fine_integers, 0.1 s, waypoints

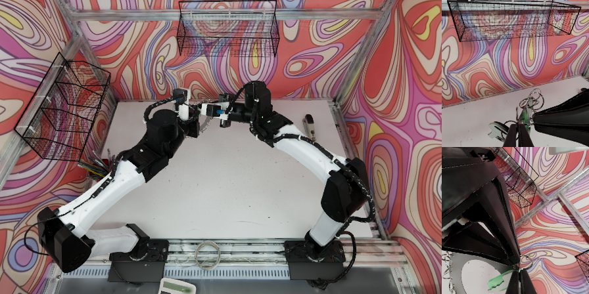R 355 70 369, 32 94 -13, 69 -14 71, 1. L 348 103 367, 93 -31 -18, -32 -95 0, 1. Camera -184 -1 937, 56 2 -83, 1 -100 -2
35485,7019,36943,-11323,-18408,-18586,147,34815,10291,36668,22363,-3596,18656,147

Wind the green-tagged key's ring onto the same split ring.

34944,6331,37508,-11168,-18442,-18561,0,34851,10158,36347,22452,-3575,18629,0
